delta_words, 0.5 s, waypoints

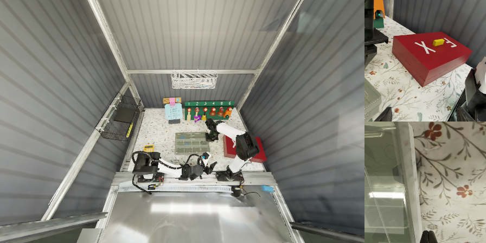R 229 839 423, -5 100 -2, 100 5 0, 0. L 194 732 226, 81 18 56, 59 -27 -76, 63. Camera 897, -1 79 61, 100 2 0

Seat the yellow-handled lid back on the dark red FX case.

R right 12 up 16 near 1 tipaway 1 tipleft 1 L right 0 tipaway 0 close 1
